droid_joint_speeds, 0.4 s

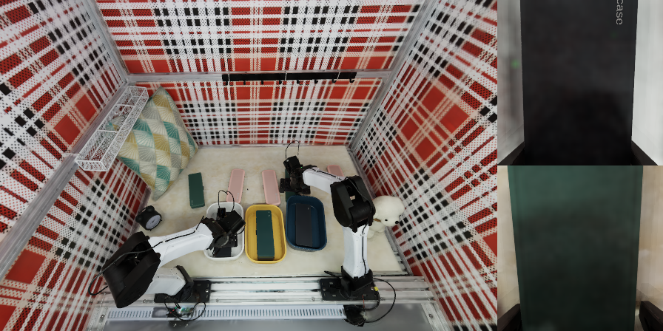R joints 21 121 83 -36 9 25, 434 -165 17, 31 -5 -95, -11 -99 2, 87. L joints -47 76 34 -37 -15 -48, 186 167 32, 30 5 -95, 4 -100 -3, 68. Camera -118 54 888, 64 0 -77, -1 -100 -1

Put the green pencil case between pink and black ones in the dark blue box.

[0.00, -0.01, -0.01, 0.01, 0.00, 0.01, 0.01, 0.00, 0.01, -0.04, 0.07, 0.00, 0.00, 0.41]
